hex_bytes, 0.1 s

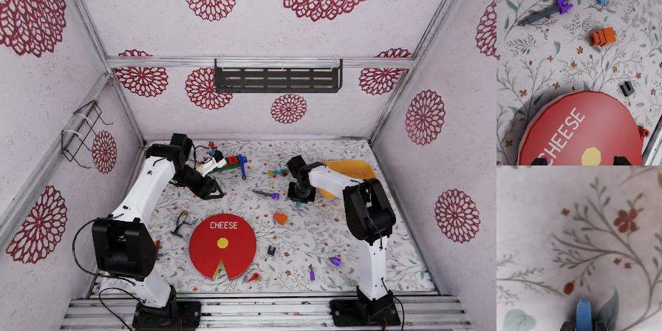R 211 871 538, 4 98 19, 97 1 -22, 11. L -102 675 445, 62 78 6, 58 -40 -71, 42. Camera 885, 0 77 64, 100 0 0

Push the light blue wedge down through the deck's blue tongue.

800800800800800800FFF800800800800800800849
